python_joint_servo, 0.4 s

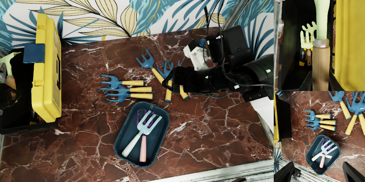R joints 13 92 102 -71 -22 25, 350 -155 278, 34 46 -82, 0 -87 -49, 88. L joints 13 100 103 -67 15 3, 415 358 234, 47 -15 -87, 5 -98 20, 23. Camera 145 1 757, 39 -6 -92, -16 -99 0
right.servo_j([0.235, 1.600, 1.778, -1.237, -0.381, 0.435])
right.gripper.move(0.088)
left.servo_j([0.229, 1.745, 1.806, -1.167, 0.262, 0.059])
left.gripper.move(0.023)

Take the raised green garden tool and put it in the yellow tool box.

right.servo_j([0.234, 1.600, 1.778, -1.239, -0.381, 0.436])
right.gripper.move(0.089)
left.servo_j([0.221, 1.778, 1.661, -1.015, 0.119, 0.110])
left.gripper.move(0.000)
